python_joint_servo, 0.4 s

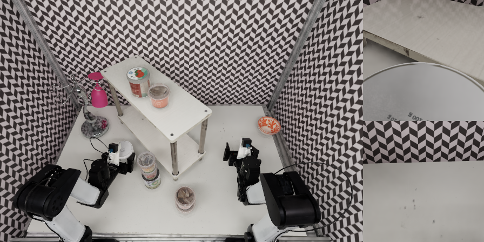R joints 4 91 14 68 5 2, 377 -297 127, 98 -4 -18, -4 -100 0, 90. L joints -12 97 14 68 1 2, 366 218 86, 93 -23 -28, -25 -97 -1, 84. Camera -107 -48 883, 64 0 -77, 0 -100 -1
right.servo_j([0.063, 1.588, 0.246, 1.178, 0.093, 0.027])
right.gripper.move(0.090)
left.servo_j([-0.218, 1.698, 0.251, 1.180, 0.026, 0.029])
left.gripper.move(0.084)

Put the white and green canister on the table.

left.servo_j([-0.220, 1.828, 0.222, 1.399, 0.009, 0.015])
left.gripper.move(0.043)
